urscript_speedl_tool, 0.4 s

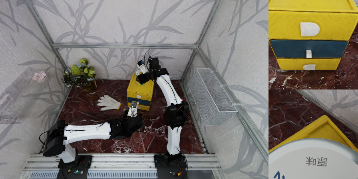R 58 618 634, -48 68 56, 76 -1 65, 78. L 12 666 371, 23 40 89, 97 -2 -24, 60. Camera 887, 1 77 64, 100 -1 0

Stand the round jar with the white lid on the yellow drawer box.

speedl(in_tool([-0.001, 0.000, -0.001, 0.00, 0.00, -0.02]), a=5) # right
rq_move(1) # right
speedl(in_tool([0.001, -0.001, 0.000, 0.01, -0.01, -0.01]), a=5) # left
rq_move(88) # left
